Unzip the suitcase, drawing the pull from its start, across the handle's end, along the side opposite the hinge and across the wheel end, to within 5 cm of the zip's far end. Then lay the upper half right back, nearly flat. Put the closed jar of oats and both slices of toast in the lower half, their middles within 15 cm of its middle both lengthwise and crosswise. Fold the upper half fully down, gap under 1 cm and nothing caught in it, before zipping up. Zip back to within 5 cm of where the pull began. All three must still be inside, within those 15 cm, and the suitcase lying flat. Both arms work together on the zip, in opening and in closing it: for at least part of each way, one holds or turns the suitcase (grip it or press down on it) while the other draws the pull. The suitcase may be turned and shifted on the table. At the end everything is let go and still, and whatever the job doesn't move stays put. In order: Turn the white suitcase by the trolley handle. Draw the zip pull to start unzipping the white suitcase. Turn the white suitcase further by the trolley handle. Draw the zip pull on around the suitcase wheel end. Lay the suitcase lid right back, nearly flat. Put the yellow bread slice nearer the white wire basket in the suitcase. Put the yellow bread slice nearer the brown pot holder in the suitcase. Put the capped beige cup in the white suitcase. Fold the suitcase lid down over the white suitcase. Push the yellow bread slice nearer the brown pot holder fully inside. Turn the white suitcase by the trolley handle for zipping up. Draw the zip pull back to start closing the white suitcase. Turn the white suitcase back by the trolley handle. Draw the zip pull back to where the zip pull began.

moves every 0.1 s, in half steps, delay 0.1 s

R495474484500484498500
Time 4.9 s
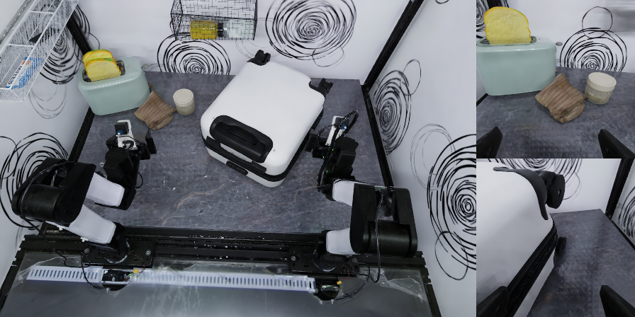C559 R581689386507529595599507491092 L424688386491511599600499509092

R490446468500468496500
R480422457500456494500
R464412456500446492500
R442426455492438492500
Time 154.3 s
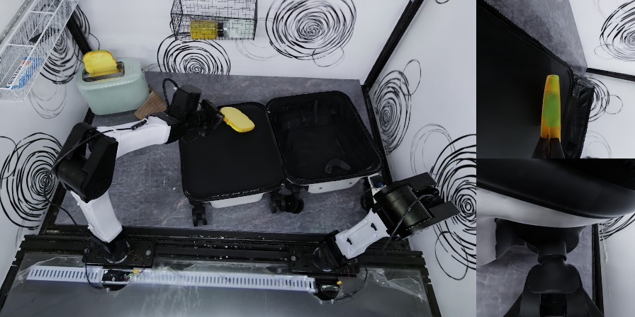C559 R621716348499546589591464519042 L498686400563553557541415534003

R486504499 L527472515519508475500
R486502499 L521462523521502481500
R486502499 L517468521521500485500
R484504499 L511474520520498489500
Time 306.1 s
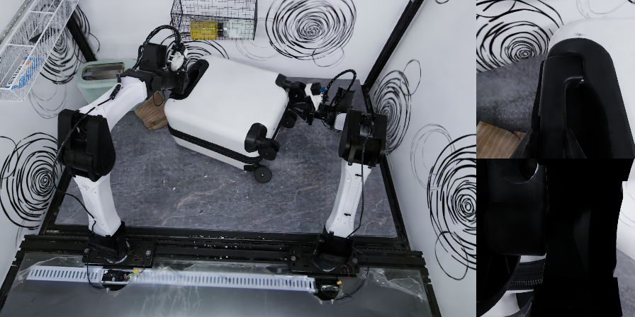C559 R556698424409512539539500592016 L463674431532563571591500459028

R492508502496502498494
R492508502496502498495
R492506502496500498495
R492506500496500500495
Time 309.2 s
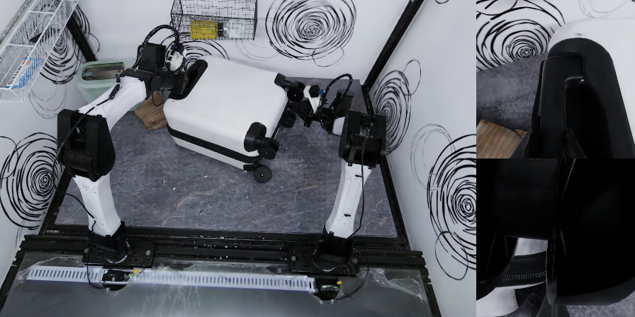C559 R556700423412513545545501589001 L461674431531564570591500460028

R482468459508500500500 L504498500
R478444465518500497500 L506498500
R500500500500500500500 L500500500500500500500
R500500500500500500500
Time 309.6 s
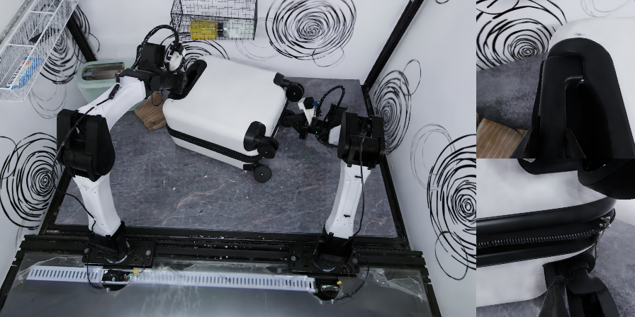C559 R551708414411517543545511589000 L461675431530564570592500460028

R523488513504504500500
R530472507508506500500
R535458510514504501500
R537456510516504501500
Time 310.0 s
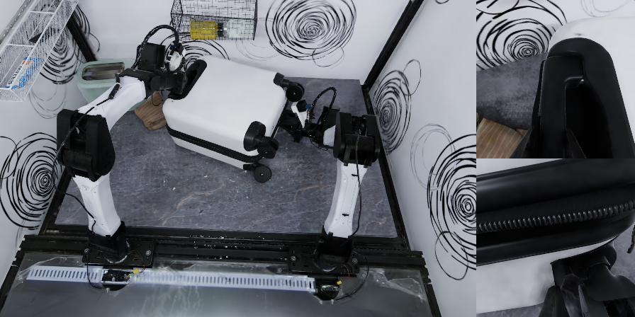C559 R547713414411520541545516588000 L461675431530564570592500460028

R537454510516504501500
R537454510516502501500
R528456509516502501500
R520456507516500501500
R506458506516496501500
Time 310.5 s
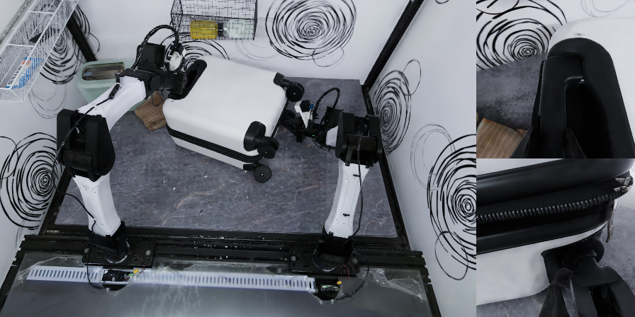C559 R551713415412520544547515587000 L461675431530564570592500460028

R498464502512496501500
R496476500508496500500
R498488500
hold
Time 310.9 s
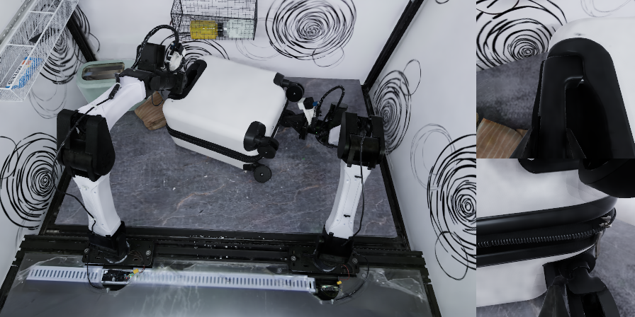C559 R552707415412517544546510588000 L461675431530564570592500460028

R500504500
R500506500
R500506500
R500504502
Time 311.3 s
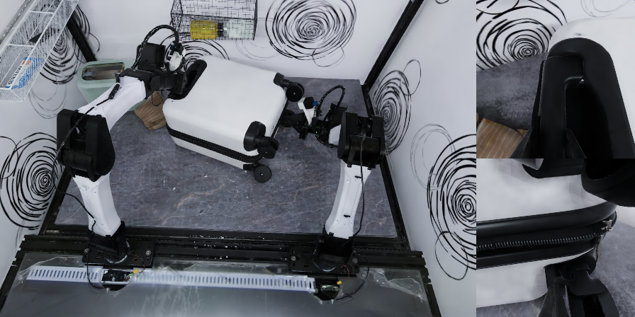C559 R552707415412517544545509589000 L461675431530564570592500460028

hold
hold
hold
hold
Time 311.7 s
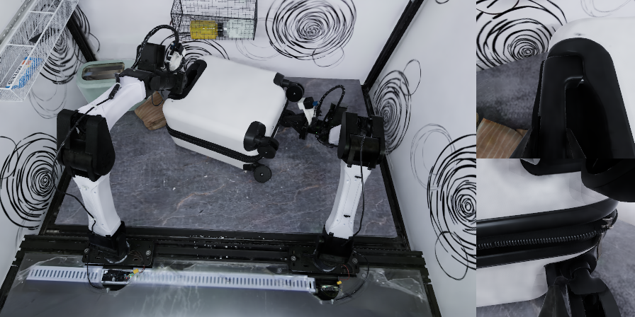C559 R552707415412517543545510589000 L461675431530564570592500460028

hold
R500502500
R500502498
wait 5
R518494491508498502522
R537486482516498501522
R543480486518496505513
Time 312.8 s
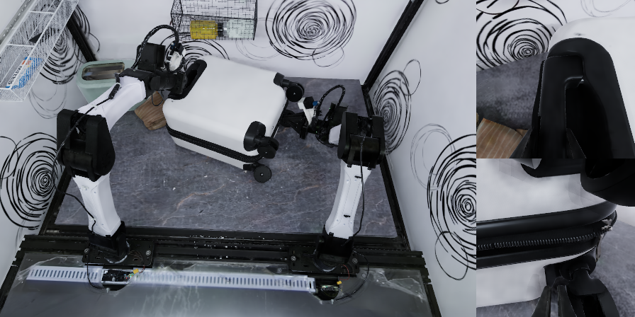C559 R552707415411516543545509589014 L461675431530564570592500460028

R548472498520500507500
R534468506518498509500
R518472509515494511500
R510482510509494512500
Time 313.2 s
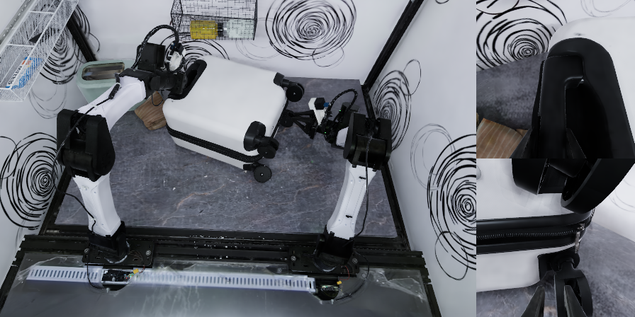C559 R560703415412510546546502589021 L461675431530564570592500460028

R511490514505494514500
R511502514503496514500
R509506514501496512500
R507504514501498512500
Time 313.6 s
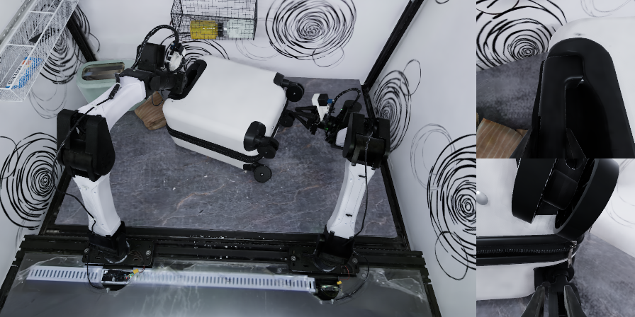C559 R560699417410503544544500590021 L461675431530564570592500460028

R505500516500498510500
R505502514500498508500
R501508512498498508500
R499512512498498508500
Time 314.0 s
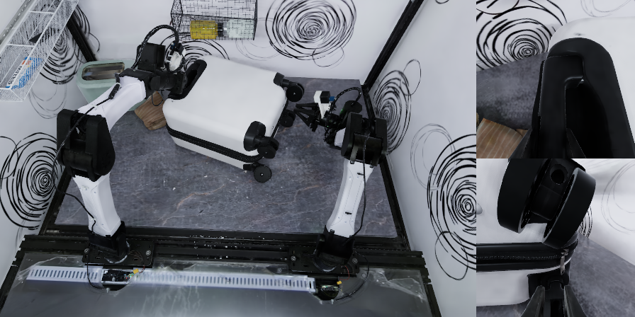C559 R561697419410499543543499590021 L461675431530564570592500460028

R495516514496498508500
R497518512496500508500
R496518508496500506500
R494518504496500504500
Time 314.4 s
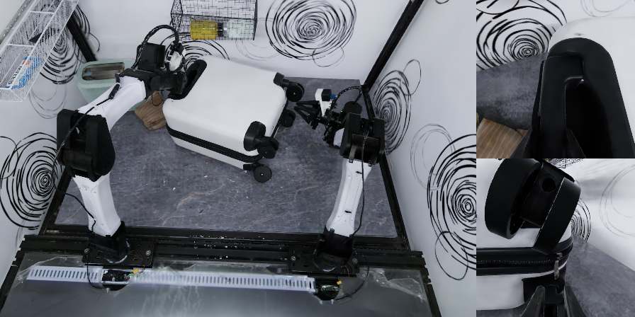C559 R561696421409496542542499591021 L461675431530564570592500460028

R494520502494500504500
R494522502494500502500
R496524502494500502500
R496524502
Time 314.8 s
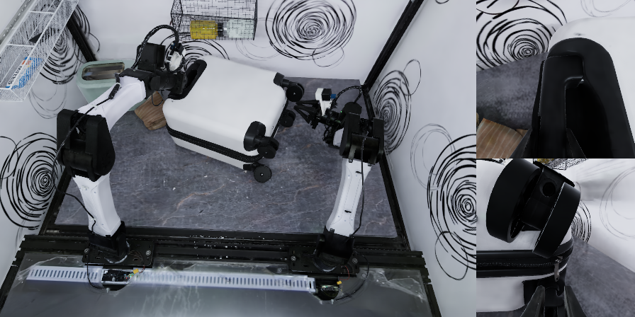C559 R561695421409495542542499591021 L461675431530564570592500460028

R496524502
R498518502
R500508502
hold
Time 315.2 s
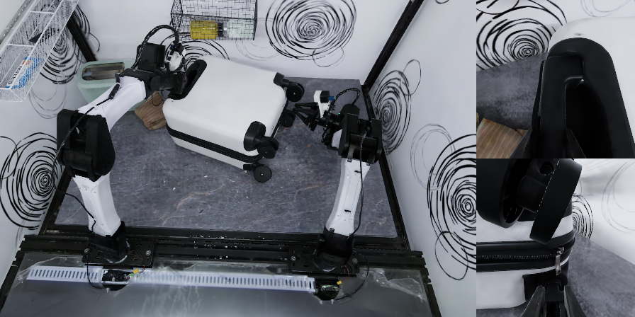C559 R560699421409496542541502591021 L461675431530564570592500460028

R502496504
R502496502
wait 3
R492498508
R485498513
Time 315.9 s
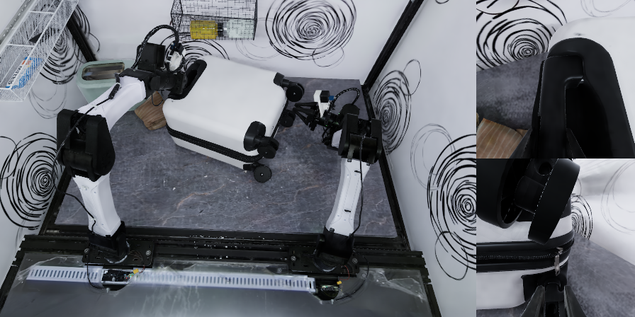C559 R560699422409496542542502591021 L461675431530564570592500460028

R485498513
R481502513
R483504513
R489506513
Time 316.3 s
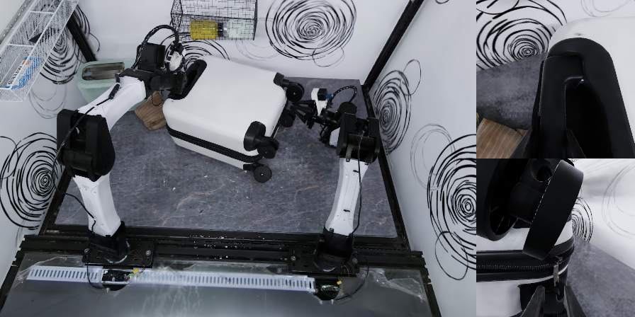C559 R558697423409495542542501591021 L461675431530564570592500460028

R486508511
R486510511
R488510507
R488510509
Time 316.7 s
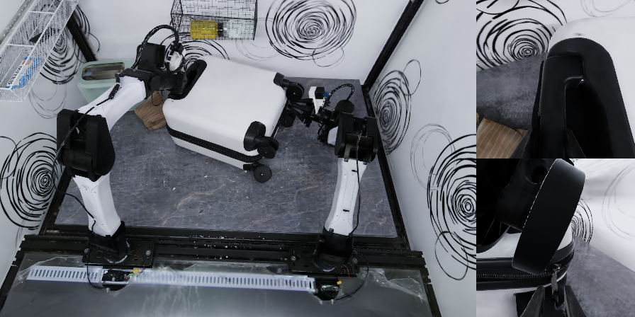C559 R556697425409495542542501591021 L461675431530564570592500460028

R486510509
R490510506
R492512504
R496512502
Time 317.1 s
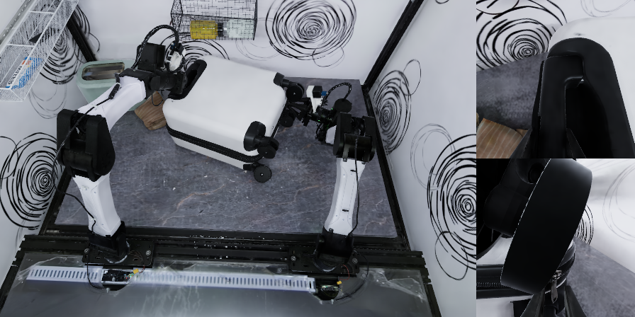C559 R554697425409495542542501591021 L461675431530564570592500460028

R500512502
R500512502
R500512502
R500510502
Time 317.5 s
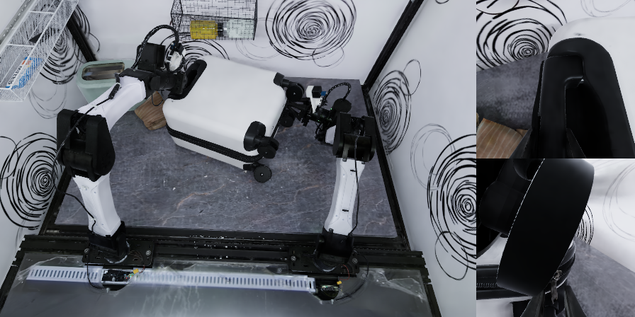C559 R554697426409495542542501591021 L461675431530564570592500460028

R500506500
hold
hold
hold
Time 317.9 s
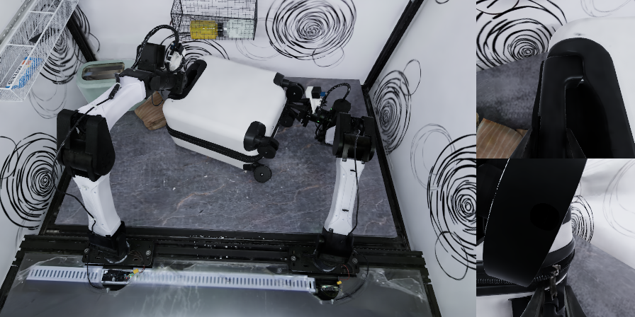C559 R554698426409496542542502591021 L461675431530564570592500460028

R498500500
R496500502
R496500502500500500495
R496500502500500500495
R496502500500500500492
R498500500500500500493
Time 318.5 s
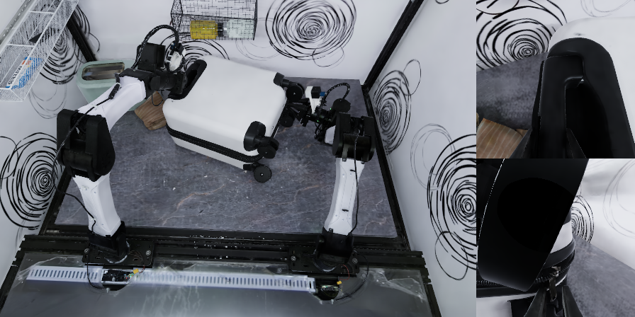C559 R554698426409496542542502591016 L461675431530564570592500460028

R498500500500500500494
R498502500500500500495
R500502500500500500495
R500500500500500500495
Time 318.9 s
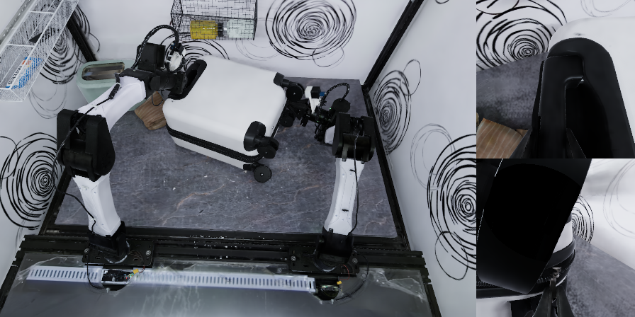C559 R553698426409496542542502591006 L461675431530564570592500460028

R500500500500500502495
R500500500500500502495
R500500500498500502506
hold
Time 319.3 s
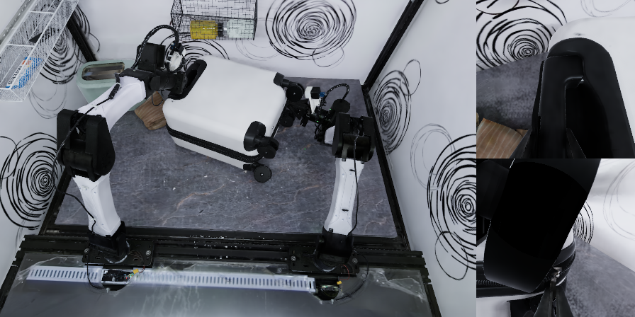C559 R553698426409495542542500591005 L461675431530564570592500460028

hold
hold
hold
R500500496
